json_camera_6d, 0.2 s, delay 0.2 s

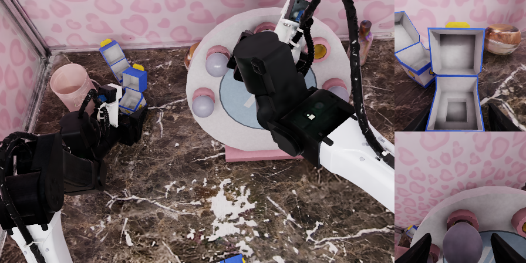R 119 -149 706, 6 -65 76, 95 27 16, 75. L -158 -59 1009, 45 -64 63, 89 30 -33, 63. Camera 856, -13 -47 -87
{"right": {"position": [0.119, -0.149, 0.706], "rotation": [0.310, -0.711, -0.631, 0.949, 0.273, 0.159], "gripper": 0.075}, "left": {"position": [-0.158, -0.059, 1.009], "rotation": [-0.022, -0.707, -0.707, 0.895, 0.302, -0.329], "gripper": 0.063}}

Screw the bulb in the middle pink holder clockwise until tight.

{"right": {"position": [0.120, -0.148, 0.705], "rotation": [-0.660, -0.599, -0.453, 0.749, -0.472, -0.466], "gripper": 0.075}, "left": {"position": [-0.187, -0.049, 0.946], "rotation": [0.030, -0.757, -0.653, 0.896, 0.310, -0.319], "gripper": 0.069}}
